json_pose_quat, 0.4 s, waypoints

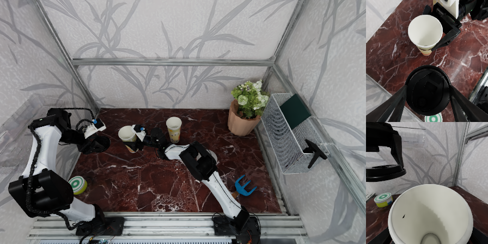R 395 227 155, 24 97 0, 97 -24 0, 79. L 310 334 232, 33 -42 -84, -83 -56 -4, 73. Camera -121 -62 894, 64 0 -77, 0 -100 0
{"right": {"position": [0.395, 0.227, 0.155], "rotation": [0.438, -0.555, -0.436, -0.557], "gripper": 0.079}, "left": {"position": [0.310, 0.334, 0.232], "rotation": [0.113, 0.845, -0.455, 0.256], "gripper": 0.073}}

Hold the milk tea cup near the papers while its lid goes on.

{"right": {"position": [0.432, 0.266, 0.142], "rotation": [0.426, -0.574, -0.429, -0.553], "gripper": 0.078}, "left": {"position": [0.337, 0.332, 0.236], "rotation": [0.154, 0.827, -0.478, 0.253], "gripper": 0.071}}
